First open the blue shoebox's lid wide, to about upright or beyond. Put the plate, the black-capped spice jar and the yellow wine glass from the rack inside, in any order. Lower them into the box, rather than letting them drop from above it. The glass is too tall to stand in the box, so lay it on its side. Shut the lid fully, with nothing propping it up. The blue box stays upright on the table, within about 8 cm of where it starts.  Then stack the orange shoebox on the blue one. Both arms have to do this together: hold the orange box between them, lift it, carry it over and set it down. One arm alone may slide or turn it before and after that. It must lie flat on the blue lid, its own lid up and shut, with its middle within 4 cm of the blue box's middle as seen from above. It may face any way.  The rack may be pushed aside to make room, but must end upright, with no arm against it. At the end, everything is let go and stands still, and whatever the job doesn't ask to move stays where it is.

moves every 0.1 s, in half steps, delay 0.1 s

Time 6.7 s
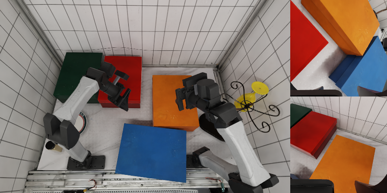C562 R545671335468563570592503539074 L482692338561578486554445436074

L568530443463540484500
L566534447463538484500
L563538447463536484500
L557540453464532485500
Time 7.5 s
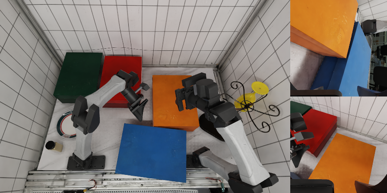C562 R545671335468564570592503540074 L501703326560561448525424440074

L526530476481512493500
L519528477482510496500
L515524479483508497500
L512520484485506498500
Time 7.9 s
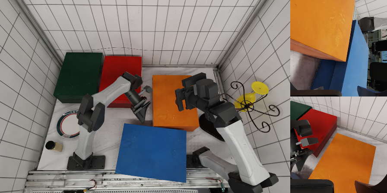C562 R545671335468564570592503540074 L505706324559556442520421443074

L512520484485506498500
L512522484484506499500
L512522481484506499500
L512522481486506501500
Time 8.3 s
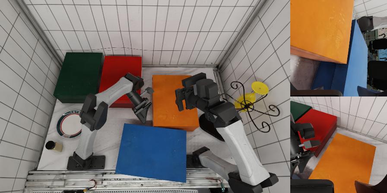C562 R545671335468564570592503540074 L507709324559554439517419444074

L510520483486506501500
L507516485487504502500
L503512488488504500500
L501510487489502503500
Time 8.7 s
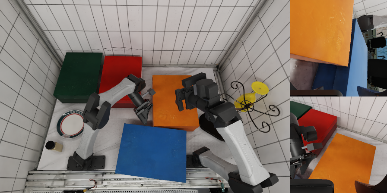C562 R545671335468564570592503540074 L508710323558552437514418445074

L500508488489502503500
L500510488489500503500
L500510488489500503500
L500510488491500504500
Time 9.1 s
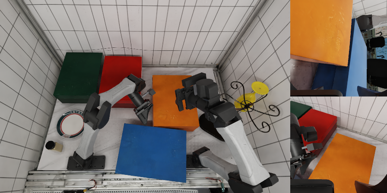C562 R545671335468564570592503540074 L508710322558551436514416447074

L499508490493502503500
L498504492
L498502496
hold
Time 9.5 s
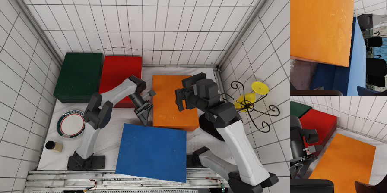C562 R545671335468564570592503540074 L508711321557550434515415449074

hold
hold
hold
L496508491
L494516480
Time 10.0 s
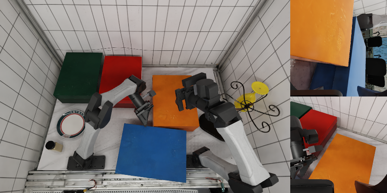C562 R545671335468564570592503540074 L508711321557549434515415449074

L492518474502500501500
L499506476508502498500
L504488482514502492500
L505484480511504493500
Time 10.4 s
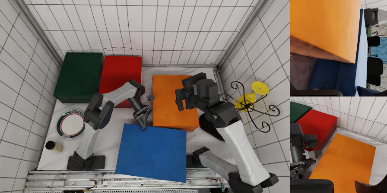C562 R545671335468564570592503540074 L506716316555548432517414452074

L504476486511502493500
L504470490509502494500
L503460495506500494500
L502450497504498493500
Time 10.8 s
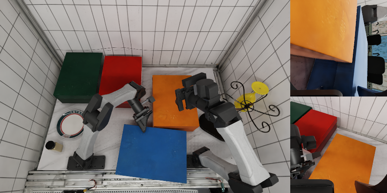C562 R545671335468564570592503540074 L506715314555549432515414450074

L503440499504498493500
L503430499504496493500
L503426502505496491500
L502426504505494491500
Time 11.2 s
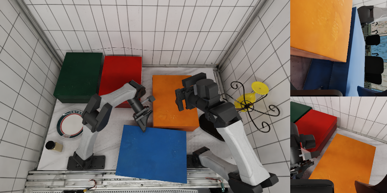C562 R545671335468564570592503540074 L506710314555548432514414451074

L502430501504494490500
L501434498504492490500
L501434491504492490500
L499432486502492489500
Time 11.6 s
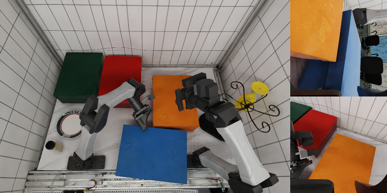C562 R545671335468564570592503540074 L507705313557547433513414450074

L498434477504496490500
L496440469505500491500
L494448468508502495500
L494456468509504496500
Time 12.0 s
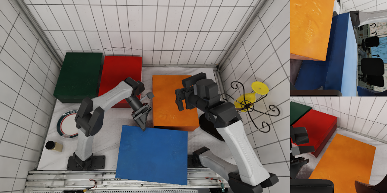C562 R545671335468564570592503540074 L506699311559547435510415448074

L494462468511506497500
L492470471511506497500
L490474475512506500500
L488476478514506499500
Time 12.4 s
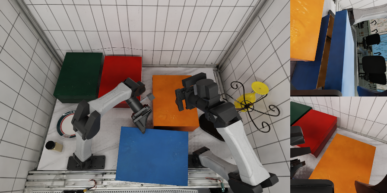C562 R545671335468564570592503540074 L506696308558548434507417445074

L488480481516504501500
L488482485513504501500
L491486492511502502500
L492490498508500502500
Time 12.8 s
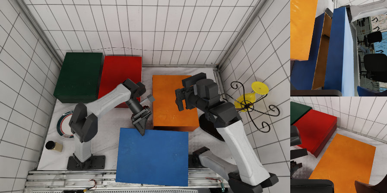C562 R545671335468564570592503540074 L506694305557549434505418443074

L492490498508500502500
L492490498508500502500
L495490497508500502500
L497492498
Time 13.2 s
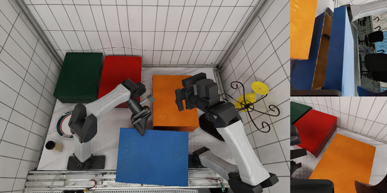C562 R545671335468564570592503540074 L505693305556551435506419441074

L498496499
hold
hold
hold
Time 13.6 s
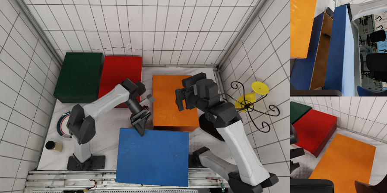C562 R545671335468564570592503540074 L505693305556553436507420440074

hold
L498510496513510501500
L494520491527520502500
L491518485539528505500
L489510484546532502500
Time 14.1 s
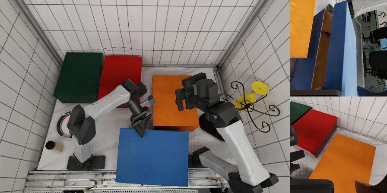C562 R545671335468564570592503540074 L505695303550560437504426433074

L489482479547528501500
L490460478544522497500
L493440472536514494500
L496428469529510492500
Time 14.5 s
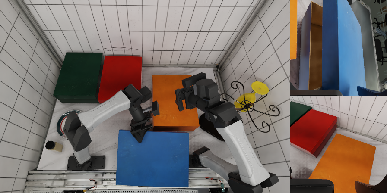C562 R545671335468564570592503540074 L503691297542573446493443418074

L496426460523506493500
L496430453519504495500
L493436446519504495500
L493436442517504496500
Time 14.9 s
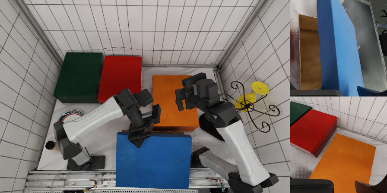C562 R545671335468564570592503540074 L503679289543577454486455412074

L493442439515504498500
L494444438514502497500
L493452435513502498500
L491456434512502500500
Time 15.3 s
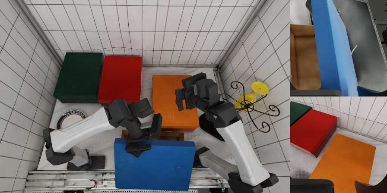C562 R545671335468564570592503540074 L502670276544580459479464409074

L493460432512504500500
L494466430511504502500
L492470429511502502500
L490474428510502504500
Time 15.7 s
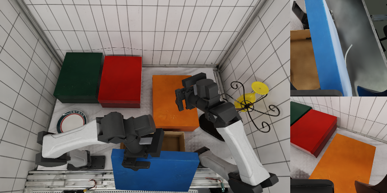C562 R545671335468564570592503540074 L502665264542582461474470408074

L492478429508500502500
L495480429507498504500
L495484431507496504500
L497486432505494503500
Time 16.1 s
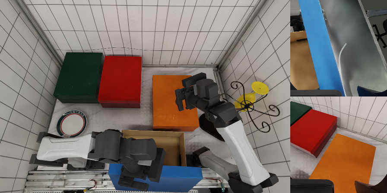C562 R545671335468564570592503540074 L500661250540584463469474408074

L504496467504490505500
L510504499506486506500
L517510534505486503500
L519514554506488501500
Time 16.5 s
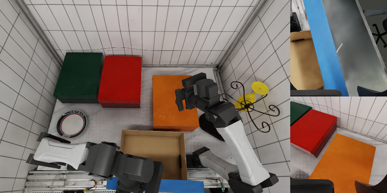C562 R545671335468564570592503540074 L499660246541584466472476407074

L517518564506490501500
L514524565506494501500
L511524558
L511520551504500498500
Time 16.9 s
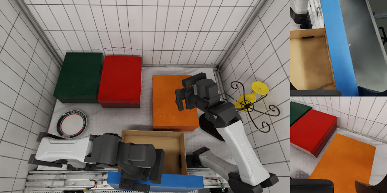C562 R545671335468564570592503540074 L501664258542586472481478404074

L509506536501502491500
L506496525501502487500
L501480506498504485500
L497468493498504485500
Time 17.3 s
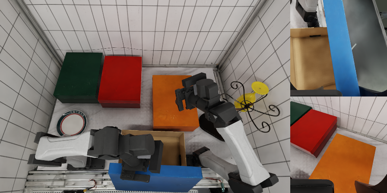C562 R545671335468564570592503540074 L500664261546585474481481404074

L490460489498502485500
L486452489499502483500
L475440503501498479500
L463434515502494478500
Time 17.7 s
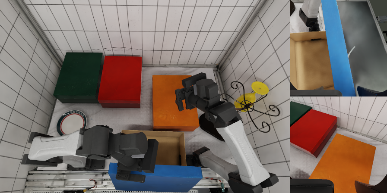C562 R545671335468564570592503540074 L498658261552581474479482404074

L469454516502494485500
L479476511501496494500
L494498510
L502506508500498507500
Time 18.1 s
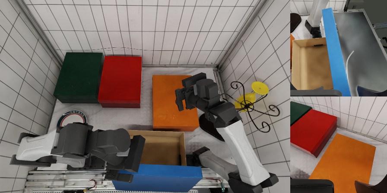C562 R545671335468564570592503540074 L493651261560576475479485403074

L503506507500498507500
L503506507500498507500
L504506505
L502504504
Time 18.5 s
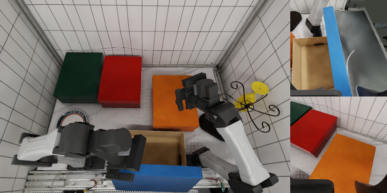C562 R545671335468564570592503540074 L494652262557578476480484403074

hold
hold
hold
hold
